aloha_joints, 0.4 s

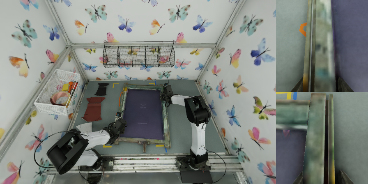R joints 15 127 79 -2 11 13, 528 -193 22, 67 -1 -74, -4 -100 -2, 49. L joints -40 78 19 3 -25 -26, 251 187 25, 67 0 -75, -8 -99 -7, 49. Camera -112 48 870, 63 0 -78, -1 -100 0
[-0.691, 1.365, 0.340, 0.060, -0.430, -0.458, 0.52, 0.267, 2.210, 1.379, -0.030, 0.191, 0.226, 0.52]

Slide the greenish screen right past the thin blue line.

[-0.959, 1.589, 0.596, -0.074, -0.555, -0.759, 0.52, 0.089, 2.159, 1.326, -0.016, 0.126, 0.056, 0.51]
